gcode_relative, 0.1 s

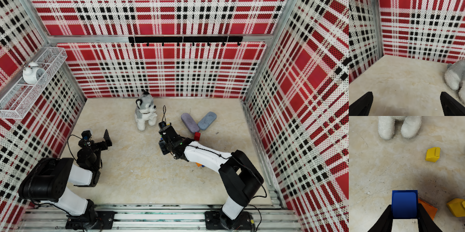R 338 -24 107, 58 32 -75, 48 -87 0, 31. L 370 333 141, 98 18 -3, 18 -98 6, 95. Camera -119 -73 887, 63 1 -78, 0 -100 -1

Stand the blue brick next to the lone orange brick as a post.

T1 G91 G1 X-6.6 Y-5.5 Z0.5 A-0.1 B0.0 C-0.2 S0.0
